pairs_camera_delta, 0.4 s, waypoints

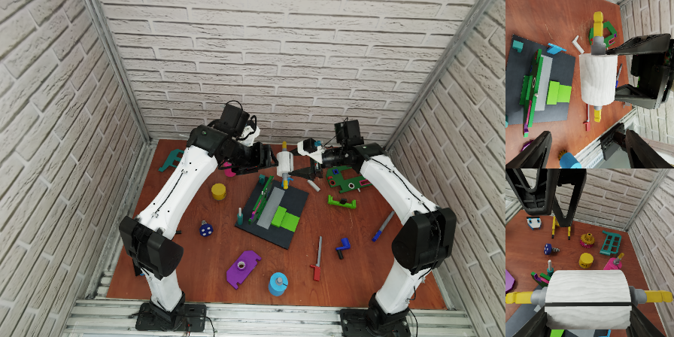R 125 -16 804, -93 13 35, 2 -92 39, 66. L 35 -8 745, 64 26 73, 77 -21 -60, 71. Camera 905, 4 -61 -79

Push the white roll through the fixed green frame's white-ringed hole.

R: position x=-12 y=+12 z=-20 rotation rx=+2.2 ry=-3.5 rz=-1.1 grip=-12 | L: position x=+18 y=+0 z=+12 rotation rx=-0.5 ry=+0.2 rz=-1.4 grip=-1
